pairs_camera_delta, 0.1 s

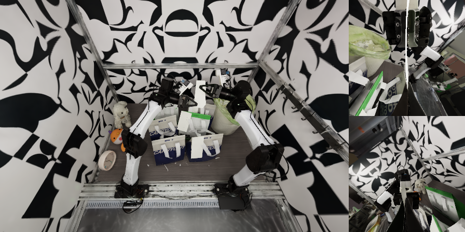R 146 -152 651, -95 -29 7, 15 -24 96, 0. L 114 -65 679, 96 27 -7, -14 26 -95, 0. Camera 893, 1 -63 -78

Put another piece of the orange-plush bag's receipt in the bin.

R: position x=+5 y=-9 z=-2 rotation rx=+1.3 ry=-0.6 rz=+4.4 grip=-1 | L: position x=+1 y=+1 z=+2 rotation rx=-0.6 ry=-0.1 rz=+0.2 grip=-1
